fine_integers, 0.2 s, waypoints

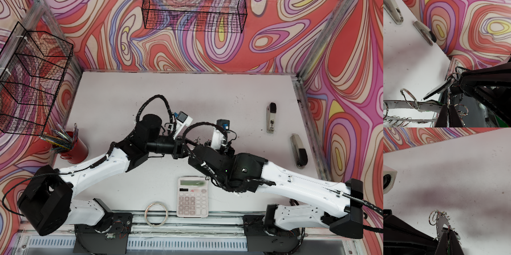R 212 -67 246, 79 15 -59, 1 -97 -23, 2. L 208 -33 217, 1 -97 -24, -60 -20 78, 2. Camera -123 -5 932, 50 0 -87, 1 -100 1
21196,-6731,24625,-26231,1357,-12869,174,20810,-3266,21733,17505,-5725,4608,151

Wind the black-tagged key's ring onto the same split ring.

21016,-6821,23779,-26618,1137,-12495,0,21176,-3278,22398,17377,-5700,5044,0
